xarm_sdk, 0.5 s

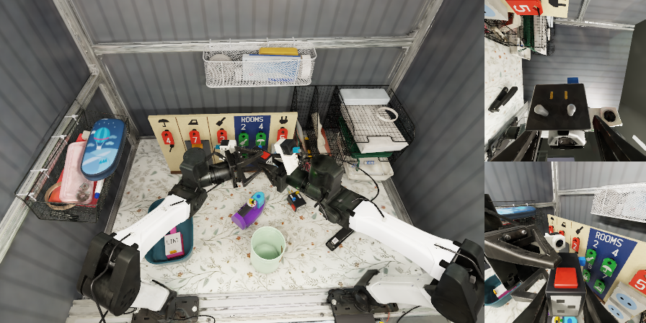R 327 -20 330, 68 72 -12, 73 -69 -2, 38. L 324 4 333, 27 -96 2, 6 4 100, 65. Camera -112 57 900, 61 -1 -79, -4 -100 -2
right.set_servo_cartesian([327.4, -20.4, 329.6, -168.4, -82.9, 35.2])
right.set_gripper_position(354)
left.set_servo_cartesian([324.3, 4.0, 333.3, 88.8, 3.7, 15.5])
left.set_gripper_position(608)

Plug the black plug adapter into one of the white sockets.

right.set_servo_cartesian([329.6, -33.0, 319.9, -219.1, -77.4, 80.8])
right.set_gripper_position(0)
left.set_servo_cartesian([313.0, 44.4, 331.1, 88.4, 3.8, 15.7])
left.set_gripper_position(611)
